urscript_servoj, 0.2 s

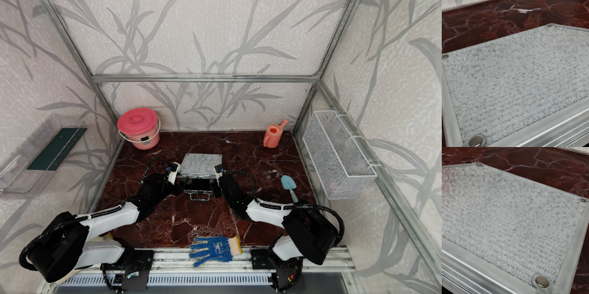R joints 46 82 32 23 16 8, 314 -59 129, 81 41 -43, 45 -89 -1, 56. L joints -32 75 26 25 -2 -2, 321 107 134, 80 -45 -40, -49 -87 1, 59. Camera -123 -73 886, 64 -1 -77, -1 -100 0
servoj([0.7993, 1.4268, 0.5550, 0.4099, 0.2875, 0.1359]) # right
rq_move(103) # right
servoj([-0.5546, 1.3031, 0.4532, 0.4437, -0.0434, -0.0410]) # left
rq_move(95) # left

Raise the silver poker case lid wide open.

servoj([0.7192, 1.4287, 0.7587, 0.2197, 0.1467, 0.0758]) # right
rq_move(102) # right
servoj([-0.4952, 1.3229, 0.6767, 0.2136, 0.0767, 0.0148]) # left
rq_move(93) # left
